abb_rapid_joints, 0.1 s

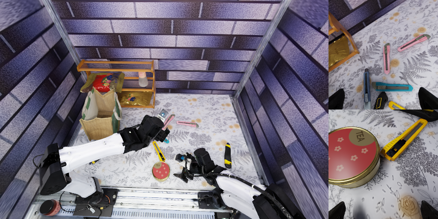R joints 33 58 6 6 -29 -27, 150 -108 31, 25 74 -63, 95 -31 0, 94. L joints -57 85 67 -22 -31 -4, 301 4 222, 80 -26 -55, -48 -83 -30, 94. Camera -115 -42 849, 63 3 -77, 3 -100 0
T_ROB_R: MoveAbsJ [33.5,58.0,6.3,5.7,-29.4,-27.0], vmax, fine, tool0;
T_ROB_R: g_MoveTo 93.8;
T_ROB_L: MoveAbsJ [-57.2,85.1,66.8,-21.9,-31.4,-3.6], vmax, fine, tool0;
T_ROB_L: g_MoveTo 93.8;

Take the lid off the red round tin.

T_ROB_R: MoveAbsJ [37.5,61.3,7.9,8.9,-32.8,-28.6], vmax, fine, tool0;
